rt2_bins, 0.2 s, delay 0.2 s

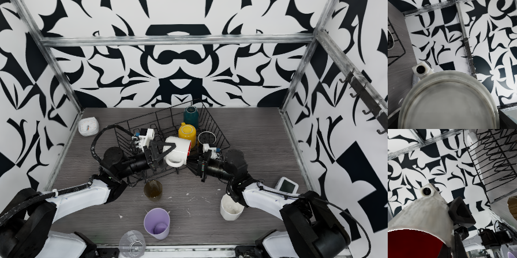R 273 -29 229, 35 94 -5, -28 6 -96, 7. L 283 8 269, 34 -94 8, -24 0 97, 86. Camera -121 -56 889, 63 -1 -78, -1 -100 0

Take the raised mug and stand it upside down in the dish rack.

0 127 128 129 128 127 128 255 128 128 128 128 128 127 134
